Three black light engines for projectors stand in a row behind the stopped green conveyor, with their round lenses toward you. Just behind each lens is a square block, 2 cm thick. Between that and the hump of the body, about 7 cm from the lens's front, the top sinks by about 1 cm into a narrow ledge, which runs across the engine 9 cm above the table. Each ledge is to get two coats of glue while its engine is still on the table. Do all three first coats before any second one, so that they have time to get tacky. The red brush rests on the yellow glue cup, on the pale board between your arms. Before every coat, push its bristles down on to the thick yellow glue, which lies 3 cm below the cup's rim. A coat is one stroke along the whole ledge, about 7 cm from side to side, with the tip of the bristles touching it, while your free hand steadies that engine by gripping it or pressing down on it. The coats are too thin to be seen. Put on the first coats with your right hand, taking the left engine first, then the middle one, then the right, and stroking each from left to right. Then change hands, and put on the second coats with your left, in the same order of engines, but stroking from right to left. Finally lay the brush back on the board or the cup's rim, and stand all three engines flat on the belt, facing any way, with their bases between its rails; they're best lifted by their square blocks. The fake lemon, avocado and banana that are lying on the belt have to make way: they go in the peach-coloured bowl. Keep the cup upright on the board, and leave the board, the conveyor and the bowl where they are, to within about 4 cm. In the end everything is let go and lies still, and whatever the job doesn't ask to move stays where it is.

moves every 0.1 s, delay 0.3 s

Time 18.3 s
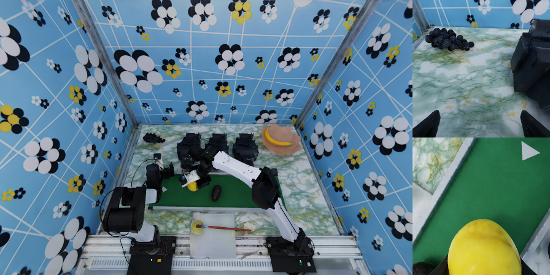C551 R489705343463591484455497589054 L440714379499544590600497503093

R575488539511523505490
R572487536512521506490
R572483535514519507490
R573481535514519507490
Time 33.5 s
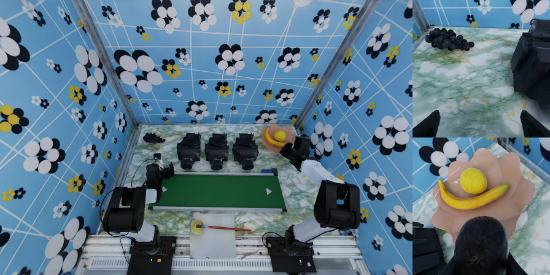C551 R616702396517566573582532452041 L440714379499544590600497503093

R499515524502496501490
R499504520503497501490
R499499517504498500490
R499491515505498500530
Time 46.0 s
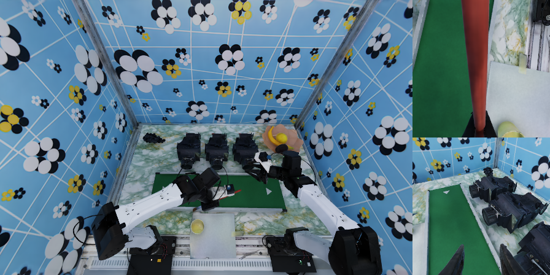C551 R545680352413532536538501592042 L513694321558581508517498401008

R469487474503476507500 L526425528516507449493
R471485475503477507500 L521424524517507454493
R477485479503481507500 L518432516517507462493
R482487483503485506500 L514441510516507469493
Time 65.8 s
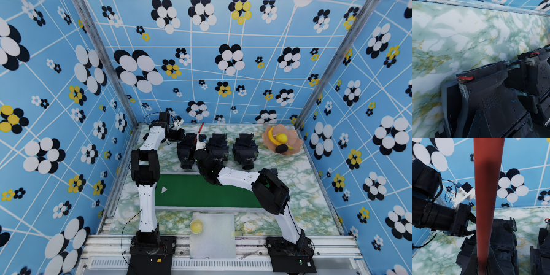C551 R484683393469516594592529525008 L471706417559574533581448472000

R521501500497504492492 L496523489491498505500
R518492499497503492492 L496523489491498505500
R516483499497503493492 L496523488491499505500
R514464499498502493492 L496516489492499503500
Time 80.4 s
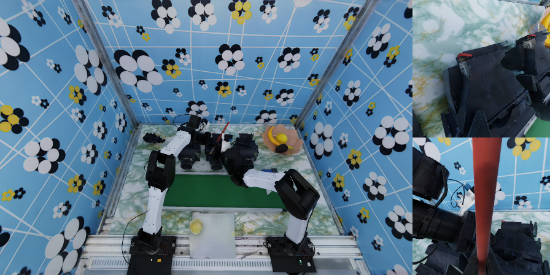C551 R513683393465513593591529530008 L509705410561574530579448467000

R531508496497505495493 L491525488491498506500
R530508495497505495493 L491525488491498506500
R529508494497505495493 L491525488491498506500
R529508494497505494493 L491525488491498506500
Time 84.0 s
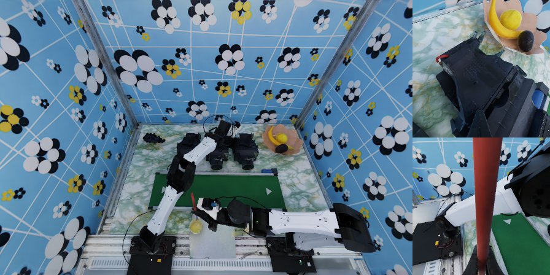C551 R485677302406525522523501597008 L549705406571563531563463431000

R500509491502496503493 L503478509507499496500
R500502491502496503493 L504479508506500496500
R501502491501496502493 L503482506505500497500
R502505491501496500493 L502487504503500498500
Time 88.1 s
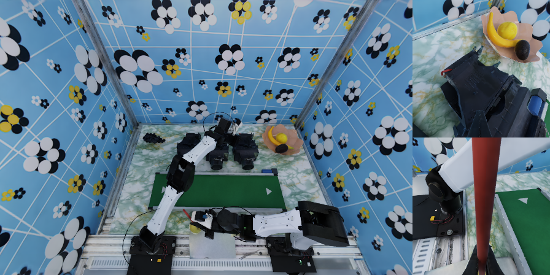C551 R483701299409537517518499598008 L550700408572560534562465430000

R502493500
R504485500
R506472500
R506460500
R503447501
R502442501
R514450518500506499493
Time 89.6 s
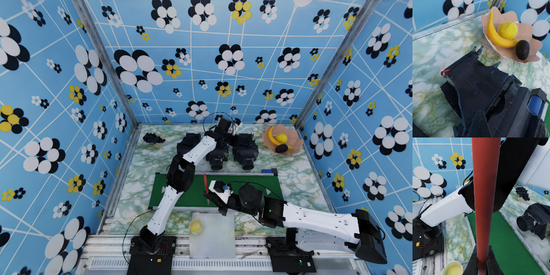C551 R501666323413526542543500590008 L550700408572560534562465430000

R547491559496520506493 L500526501497500506500
R547492560496520507493 L500532500497499506500
R547490561497519509493 L499537499496499506500
R545490563499519510493 L497538496495499506500
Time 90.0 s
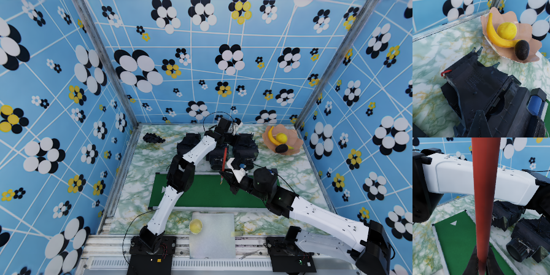C551 R518663345425523563565503576008 L551699409572560535562466429000

R544488565500519511493 L496539495494499507500
R543485565502519511493 L495542493493499507500
R544482566504519512493 L494542492493499508500
R542485561504518511493 L495539492493499507500
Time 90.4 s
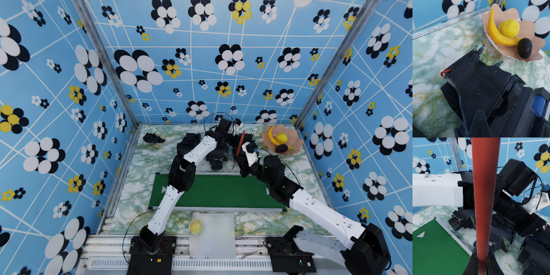C551 R535666365442523578581509558008 L551702409572561534562466429000

R538489556505517511493 L496534494494499506500
R526500539505512509493 L496531495495498506500
R516509527505508507493 L496531495495498506500
R509515515505505506493 L496531495495499506500
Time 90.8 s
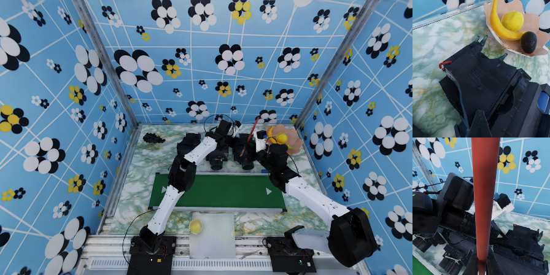C551 R550668385457520588590515540008 L550705408571563532562466430000

R507522508504504504493 L496531495495499506500
R506520505503503504493 L496530495495498505500
R506513505503503503493 L496529495495499505500
R505502506503503503493 L495528494494499505500
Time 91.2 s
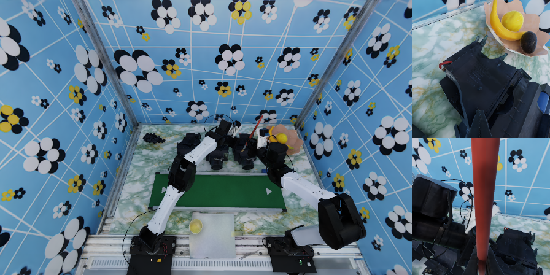C551 R552675390460517590591518537008 L550705408571563532562466430000

R506497505503503503493 L494528492493499506500
R506496505502503503493 L494528492493499506500
R506498504501503503493 L494528493493499506500
R506501504500503502493 L493528493493499506500
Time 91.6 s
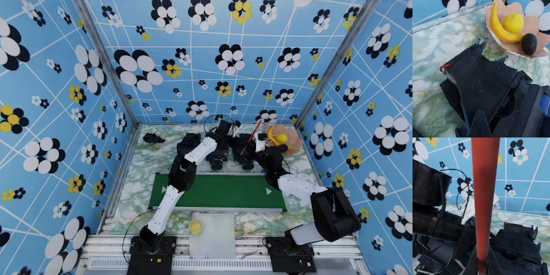C551 R552679390460515590591518537008 L550705409571562533562467429000

R506502504499503502493 L493528493493499506500
R506503503499503501493 L493528493493499506500
R504502502 L493527493493499506500
R502501501 L493527493493499506500
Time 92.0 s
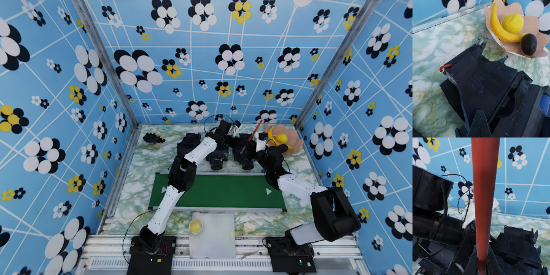C551 R552678391461514591591518537008 L550705409571562533562467429000

L494527493493499506500
L494527493493499506500
L493527493493499506500
L493527493493499506500
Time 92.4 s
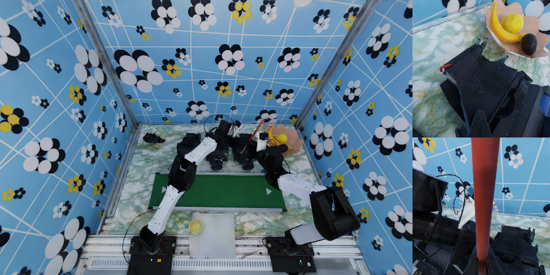C551 R553678391463514592592519535008 L550705409571562533562467429000

R499503500 L493527493493499506500
R499506501499500500493 L493527493493499506500
R499507502 L493527493493499506500
R499507502498500499493 L493527493493499506500
R499506502 L493527493493499506500
R499504502498499499493 L493527493493499506500
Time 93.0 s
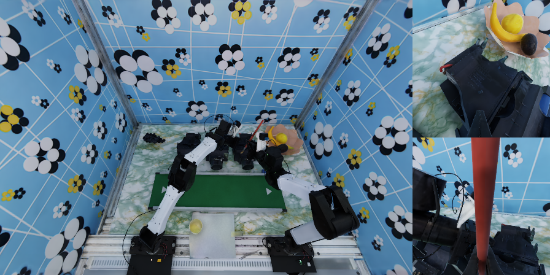C551 R554680392463515592592519534008 L550705409571562533562467429000

R499506502 L493527493493499506500
R498506503498499499493 L493527493493499506500
R497506503 L493527493493499506500
R500500500500500500493 L493527493493499506500
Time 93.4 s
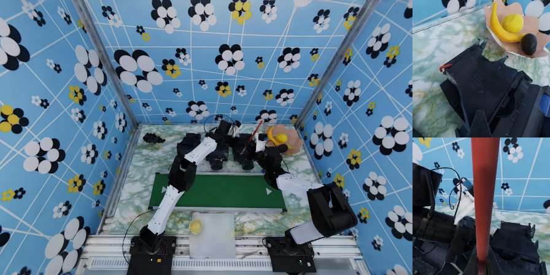C551 R554682392463517591592519534008 L550705409571562533562467429000

L493527493493499506500
L493527493493499506500
L493527493493499506500
R500504501 L494527493493499506500
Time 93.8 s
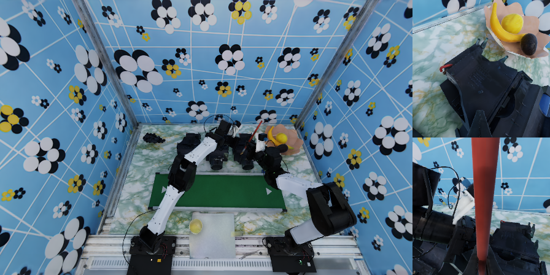C551 R554682392463516592592520533008 L550705409571562533562467429000

R499508501498500499493 L493527493493499506500
R502508501 L493527493493499506500
R505508501498501499493 L493527493493499506500
R510508500498502499493 L493527493493499506500
R516507500498504499493 L493527493493499506500
R520508500498505498493 L493527493493499506500
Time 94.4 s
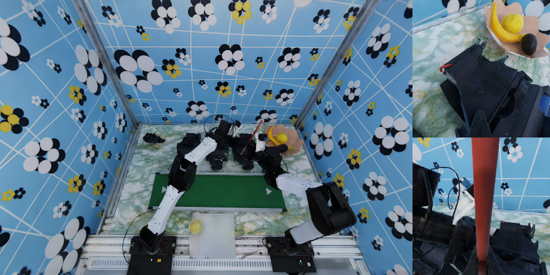C551 R554682393463516592592520533008 L550705409571562533562467429000

R524508499497506498493 L493527493493499506500
R528508499497507497493 L493527493493499506500
R530508498497508496493 L493527493493499506500
R529508498497508495493 L493527493493499506500
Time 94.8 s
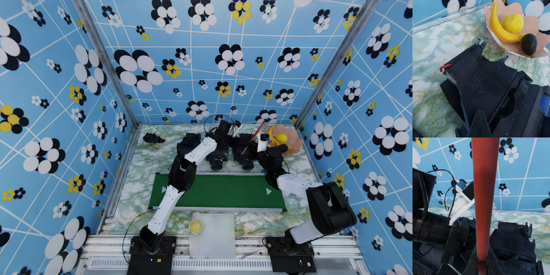C551 R557682393464515592592523532008 L550705409571562533562467429000

R527508497497507495493 L494527493493499506500
R527508497497507495493 L494527493493499506500
R528508497497507495493 L493527493493499506500
R526508497497507495493 L493527493493499506500
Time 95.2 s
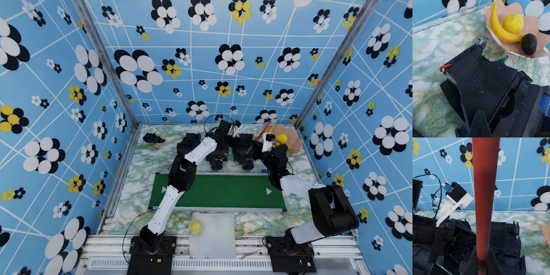C551 R564682393470514594594523526008 L550705409571562533562467429000

R525508497496507495493 L493527493493499506500
R523507496496507495493 L493527493493499506500
R521507496496506496493 L493527493493499506500
R517505496497505496493 L493527493493499506500
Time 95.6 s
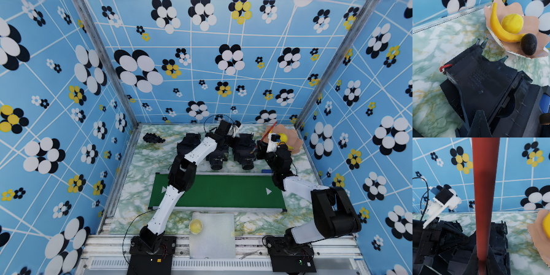C551 R570682393475514596595523521008 L550705409571562533562467429000

R513503496498504496493 L493527493493499506500
R507490496499502497493 L493527493493499506500
R503478496 L493527493493499506500
R501457497 L494519494494499504500
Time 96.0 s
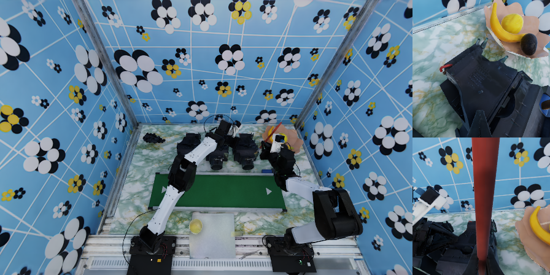C551 R576684393481517597596522515008 L550705409571562533562467429000

R500441499502499497493 L494511494496499502500
R484440490502492496493 L495500494497499500500
R469451477501484495493 L496489494498500498500
R448478462499474493493 L497478494499500496500
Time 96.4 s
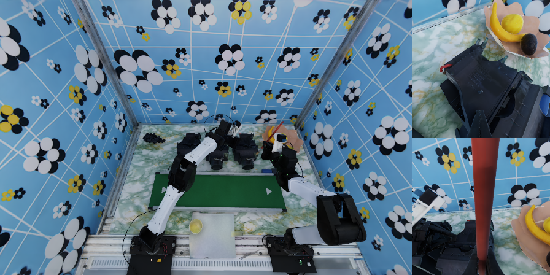C551 R577676392482517597597522514008 L551705409572561534562467429000

R430495454499466492493 L499467495501500494500
R420502449501461492493 L498456495503500491514
R420507445501459492493 L498445495505501489505
R422506443502459492493 L481439483508505488505
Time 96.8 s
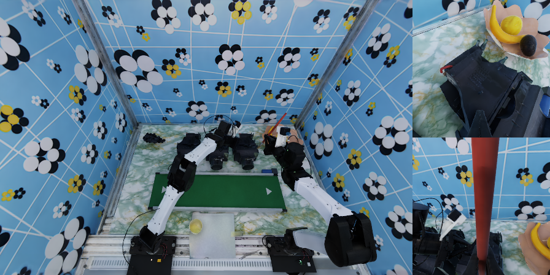C551 R567662385467513594594518530008 L550705409572560535562467429000

R423503441504458492493 L466434473512509486500
R426508437505458493493 L452429462515513485510
R431514435505457493493 L449421462521516483508
R440524434505458493493 L449418462525518481512
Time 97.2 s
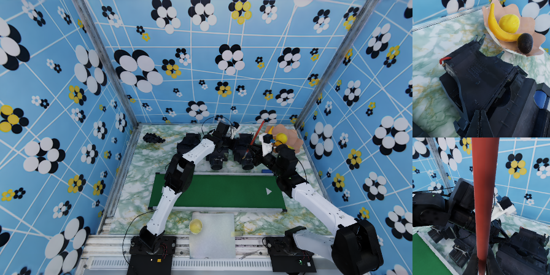C551 R543665370435515575576512564008 L544705402573561531561463429005

R447528436505459493493 L451418460527520481508
R459531443505465494493 L453417459529522481511
R468527449505469496493 L454417457530523481507
R478518461506476498493 L455421451530524482510
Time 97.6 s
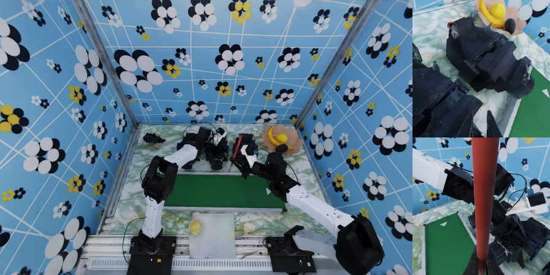C551 R523671353412518544546506589008 L523699388580554526551462423020

R484511469505481500493 L455427445530524483507
R490504479504487501493 L467434432529526483509
R493500484503490501493 L478440422528527484506
R495499488503493500493 L499446418526527485505
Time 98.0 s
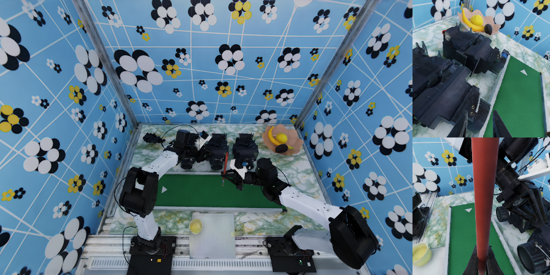C551 R516679342405521524525503597008 L505687376589541521535470411032

R496499489502494500493 L512451421524525485500
R496500490501494500493 L520458432521521487500
R496500490501494500493 L524462442519518488500
R497500492500495500493 L520464461518514489500
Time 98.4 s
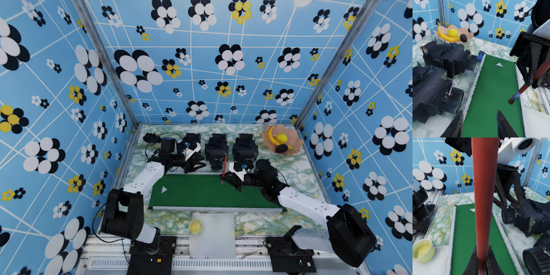C551 R515679341404520521521501598008 L499678354595529510515483403039

R498500494500497500493 L514465474515510490500
R499501497 L508466485513507491500
L504468490511506491500
L503469492510505492500
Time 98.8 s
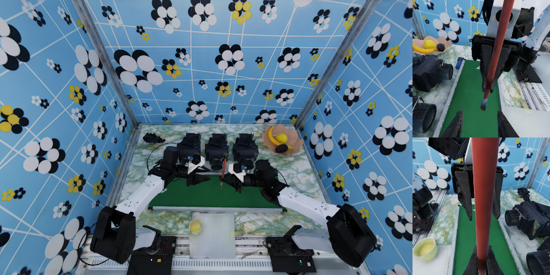C551 R514679339403520517517500599008 L505676340597525499502491400040

L502470492509505492500
L502471492509505493500
L502471491509505493500
L502474492508504494500
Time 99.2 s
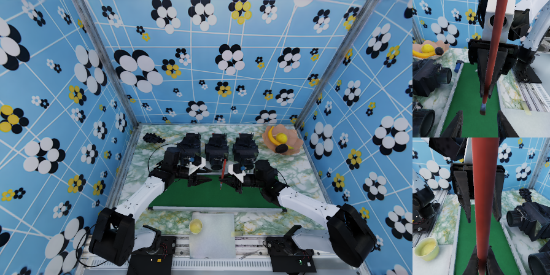C551 R514679338403520516516500599008 L506676340597524499501492400040

L502480495506503495500
L501489498503502497500
L501495501
L500498502
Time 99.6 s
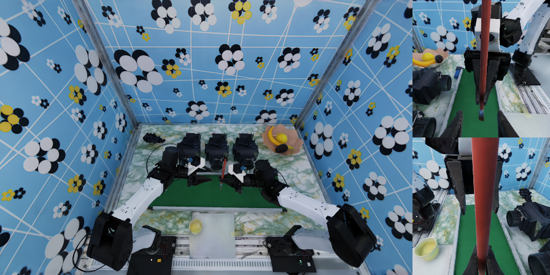C551 R514679338403520516516500599008 L506670337598518497497499400040

L500499503
L500499502
L500500502
L500502502
